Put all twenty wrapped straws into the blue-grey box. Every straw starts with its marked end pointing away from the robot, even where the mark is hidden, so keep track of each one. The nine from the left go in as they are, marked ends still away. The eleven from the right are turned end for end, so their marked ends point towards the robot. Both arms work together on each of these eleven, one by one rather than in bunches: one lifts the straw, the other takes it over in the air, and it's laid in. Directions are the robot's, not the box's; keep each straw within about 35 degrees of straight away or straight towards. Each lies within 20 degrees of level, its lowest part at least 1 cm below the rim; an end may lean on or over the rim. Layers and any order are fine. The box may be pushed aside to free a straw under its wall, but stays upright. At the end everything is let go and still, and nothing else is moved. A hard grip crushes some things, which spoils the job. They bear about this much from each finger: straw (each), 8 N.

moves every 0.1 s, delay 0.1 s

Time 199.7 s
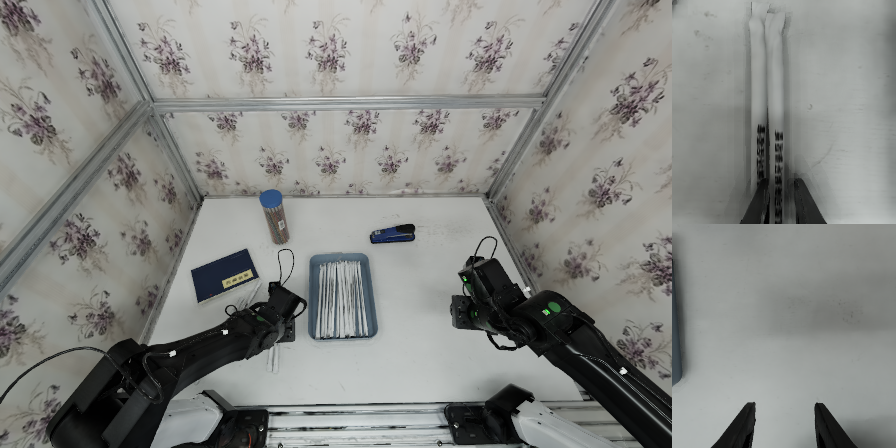C550 R573662320505589546600499490040 L462700326497591541600501505017

hold
L499500500
L500500500
L500500500500499501492
L499500500500499501492
L500499499
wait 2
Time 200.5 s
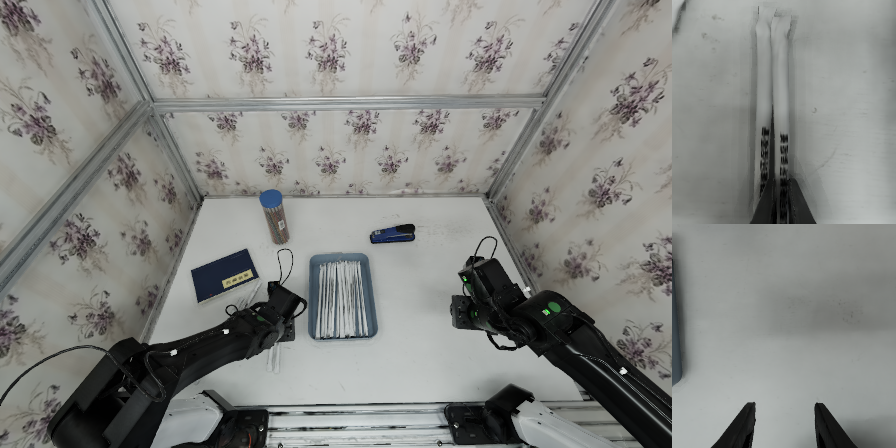C550 R573662320505589546600499490040 L461700326496591542600501507008

hold
L501489499
L501478499
L504458503
L508442507
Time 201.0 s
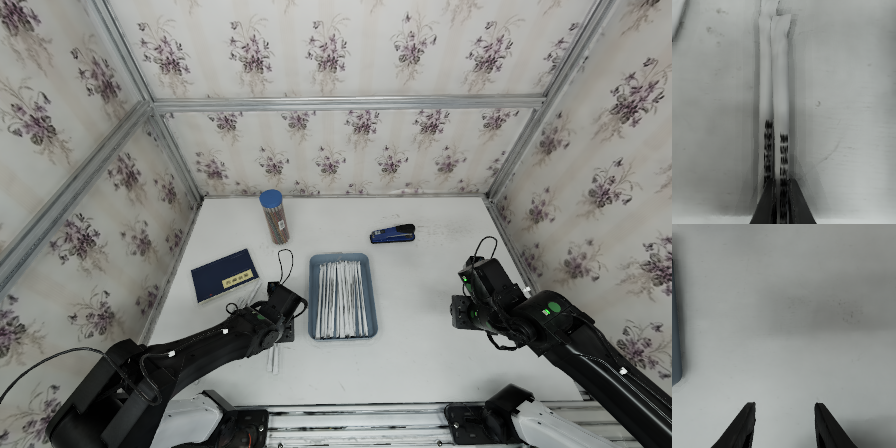C550 R573662320505589546600499490040 L460699325494592540600503507008

L529443525
L546455536500502499500
L558481546498502501500
L560500550498501501500
L539508536
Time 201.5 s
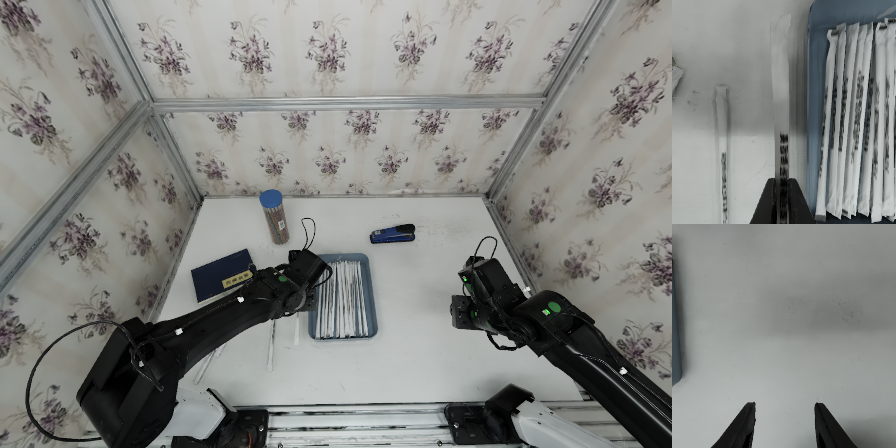C550 R573662320505589546600499490040 L478682339498591541600501503008

L522507523
L507499511503499499500
L504494509504499499500
L503493509504499499500
L503493509504499499500
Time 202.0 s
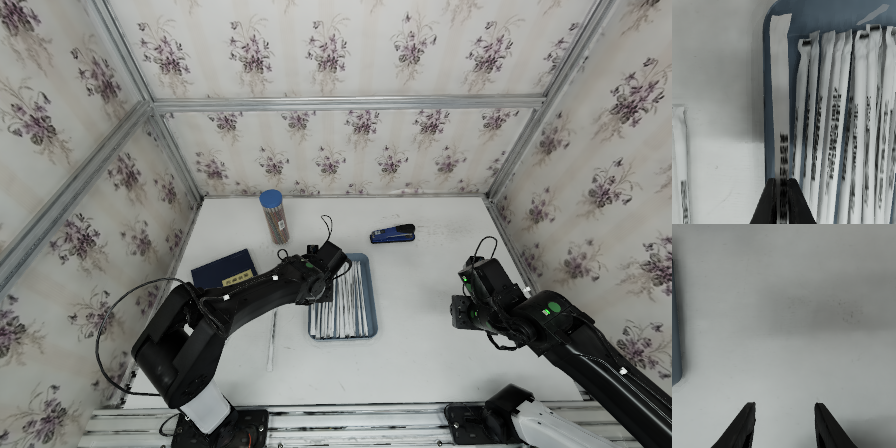C550 R573662320505589546600499490040 L485686344496593538600503503008

L503493509504499499500
L504493509504500499500
L503494508504500499500
L502496505
L501498503
hold
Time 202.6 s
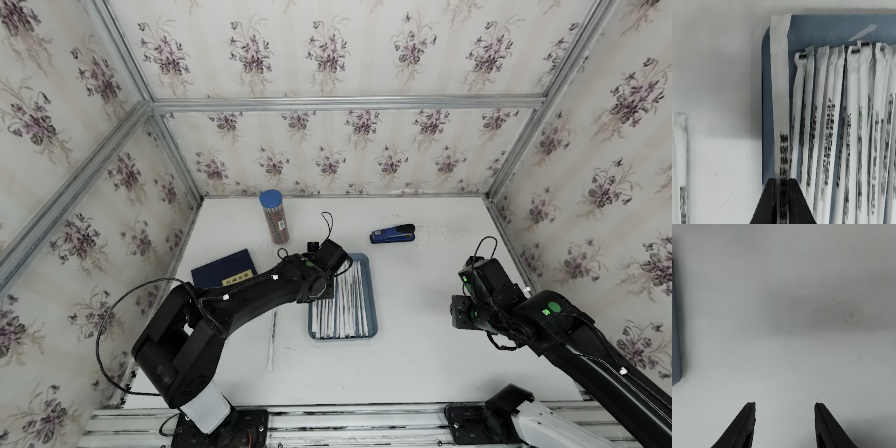C550 R573662320505589546600499490040 L486685346497591541600502504008

hold
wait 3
L507497500
L515494500
L526499500
L532507498
